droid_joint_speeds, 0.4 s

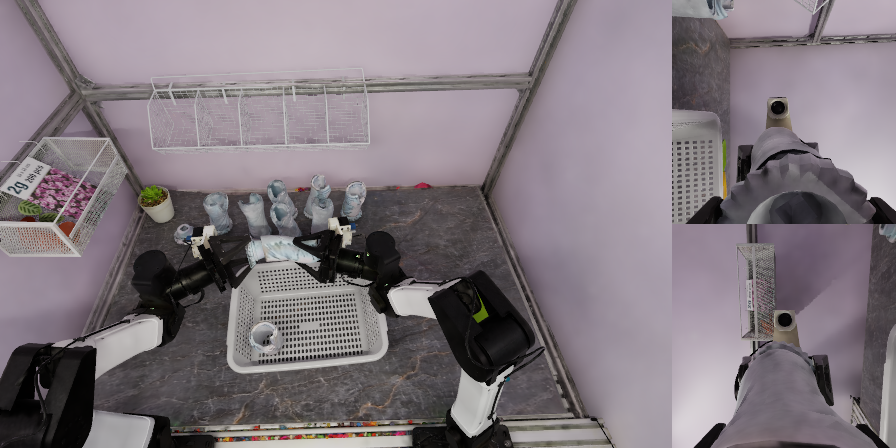R joints 29 103 48 59 -46 94, 346 21 231, 27 96 4, -1 4 -100, 61. L joints -6 81 31 52 53 -90, 341 131 243, 50 -86 2, -2 1 100, 70. Camera -116 -50 876, 64 -1 -77, -3 -100 -1

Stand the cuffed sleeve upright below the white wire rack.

[0.00, -0.01, 0.00, 0.00, 0.00, 0.00, 0.77, -0.12, 0.08, 0.07, -0.01, -0.09, 0.01, 0.68]
